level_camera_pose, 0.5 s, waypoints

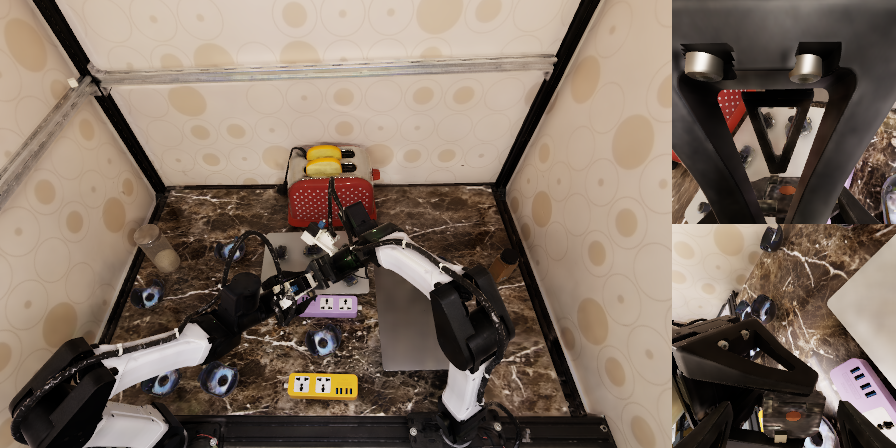R -88 743 406, -83 53 -16, 34 72 61, 76. L -97 758 399, 70 40 60, 44 42 -79, 57. Camera 903, -3 79 61, 100 3 0
R478686351417553484534572561076 L476690350570540560544542421057

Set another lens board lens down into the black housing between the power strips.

R478688351417553482535574558075 L476689350570540560544542421046
